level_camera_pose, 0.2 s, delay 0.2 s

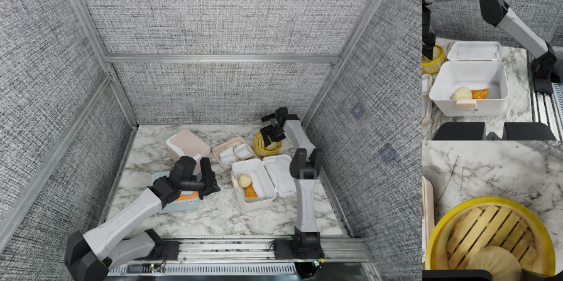R 356 838 658, -18 92 34, 90 2 44, 70. L 27 682 302, 89 43 16, 18 -2 -98, 0. Camera 900, 0 77 63, 100 0 0
R589710414482592534590502544070 L507670325589543516518498402000

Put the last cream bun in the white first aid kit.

R587692416482584551591494542064 L507670325589543516518499402000
